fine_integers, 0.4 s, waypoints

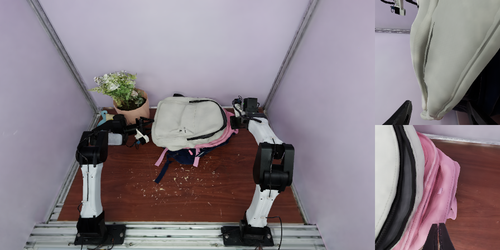R 507 -312 147, 61 11 -78, 16 -99 -1, 0. L 540 150 86, 32 -94 -7, -4 6 -100, 65. Camera -120 -71 876, 64 2 -77, 1 -100 -1
50663,-31176,14672,-28999,-2324,-10147,0,53988,15005,8580,-3770,21277,-19805,6518

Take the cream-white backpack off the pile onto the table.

50876,-29443,14093,-28996,-2273,-10207,0,53644,13827,8698,-3605,21334,-19949,6426
